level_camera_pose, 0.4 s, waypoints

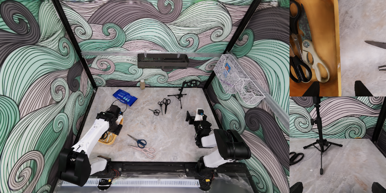R 386 768 485, 6 12 99, 100 -4 -6, 89. L -195 784 347, -2 99 17, 94 7 -33, 44. Camera 893, 1 77 64, 100 -1 0
R597692371506512599600496494089 L451696337498599517594507467044

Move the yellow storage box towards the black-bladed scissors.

L453695339495598520595511470045
